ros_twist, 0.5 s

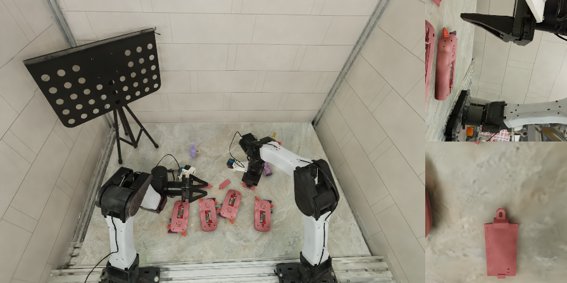R 356 -152 61, -1 -1 -100, 91 -42 -1, 46. L 290 52 116, 0 -100 -4, 16 -4 99, 52. Camera -106 53 902, 63 -4 -78, -3 -100 3

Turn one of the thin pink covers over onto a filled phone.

right_twist: {linear: {x: 0.000, y: 0.000, z: 0.000}, angular: {x: 0.00, y: 0.00, z: 0.00}}
right_gripper: {position: 0.048}
left_twist: {linear: {x: 0.001, y: 0.000, z: 0.000}, angular: {x: 0.00, y: 0.00, z: 0.00}}
left_gripper: {position: 0.052}
